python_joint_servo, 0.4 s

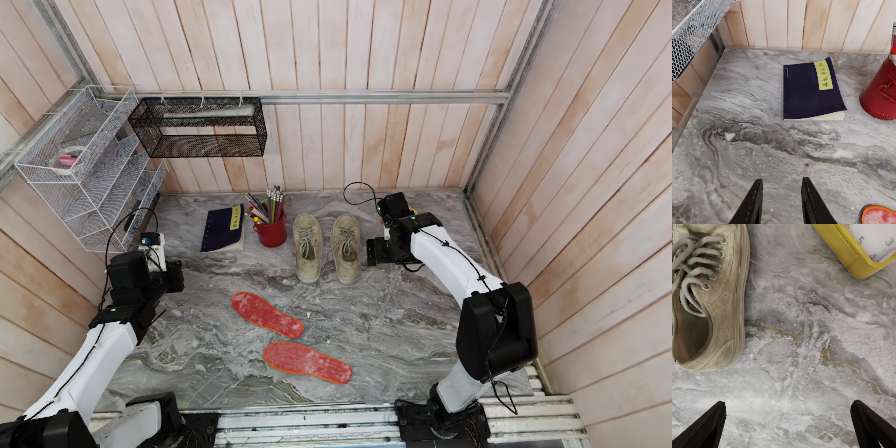R joints 16 92 76 -51 6 13, 363 -219 137, 37 1 -93, 3 -100 0, 92. L joints 7 60 34 -5 3 2, 341 342 159, 85 6 -52, 7 -100 0, 30. Camera -134 -55 869, 64 -3 -76, -3 -100 0
right.servo_j([0.286, 1.614, 1.322, -0.895, 0.108, 0.222])
right.gripper.move(0.092)
left.servo_j([0.129, 1.045, 0.592, -0.084, 0.050, 0.028])
left.gripper.move(0.030)

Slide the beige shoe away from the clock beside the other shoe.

right.servo_j([0.255, 1.512, 1.257, -0.845, 0.110, 0.185])
right.gripper.move(0.093)
